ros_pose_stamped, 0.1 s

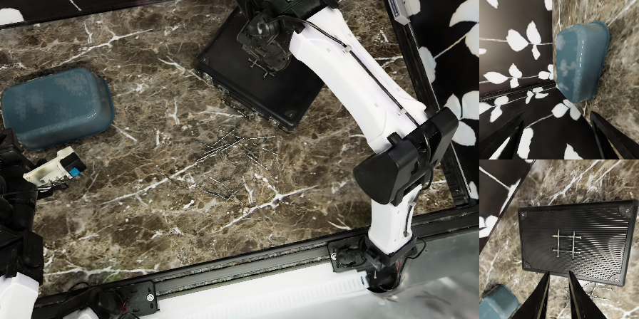R 458 -134 164, 35 -5 -93, -70 -68 -23, 27. L 341 371 155, 89 10 -45, -44 -4 -90, 92. Camera 126 -9 747, 19 -5 -98, -20 -98 1
right_pose: {position: {x: 0.4576, y: -0.1336, z: 0.1641}, orientation: {x: -0.899, y: 0.399, z: -0.174, w: 0.049}}
right_gripper: {position: 0.0272}
left_pose: {position: {x: 0.3407, y: 0.3707, z: 0.1548}, orientation: {x: -0.633, y: 0.568, z: -0.348, w: 0.395}}
left_gripper: {position: 0.0918}

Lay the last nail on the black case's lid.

right_pose: {position: {x: 0.4478, y: -0.1315, z: 0.1707}, orientation: {x: -0.898, y: 0.402, z: -0.173, w: 0.047}}
right_gripper: {position: 0.0279}
left_pose: {position: {x: 0.3409, y: 0.3707, z: 0.1551}, orientation: {x: -0.632, y: 0.568, z: -0.348, w: 0.396}}
left_gripper: {position: 0.0920}
